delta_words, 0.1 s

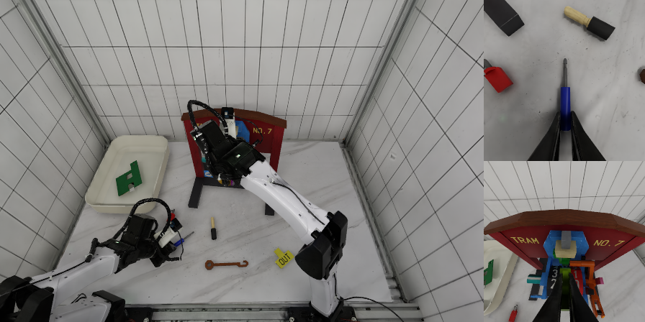R -35 545 536, 7 48 87, 100 0 -7, 7. L -242 865 337, 40 84 37, 67 0 -74, 13. Camera 880, 0 76 64, 100 0 0

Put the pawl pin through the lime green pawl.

R right 0 tipaway 0 close 7 L right 9 up 8 away 16 tipaway 2 cw 9 tipright 2 close 13
